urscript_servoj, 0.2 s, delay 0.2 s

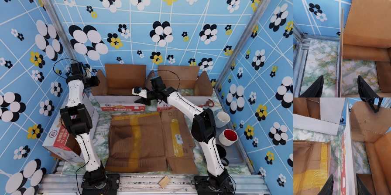R joints 36 130 120 -29 -39 -45, 428 132 210, 12 86 -50, 97 1 24, 32. L joints 19 126 124 -45 21 4, 568 432 220, 70 -14 -70, 2 -98 21, 55. Camera -124 62 886, 64 1 -76, 2 -100 1
servoj([0.6262, 2.2771, 2.0934, -0.5105, -0.6841, -0.7785]) # right
rq_move(168) # right
servoj([0.3322, 2.2005, 2.1588, -0.7925, 0.3676, 0.0736]) # left
rq_move(104) # left

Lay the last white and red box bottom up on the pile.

servoj([0.5863, 2.1831, 2.1886, -0.7228, -0.6888, -0.7933]) # right
rq_move(167) # right
servoj([0.3297, 2.1872, 2.4136, -1.0633, 0.3241, 0.1120]) # left
rq_move(102) # left
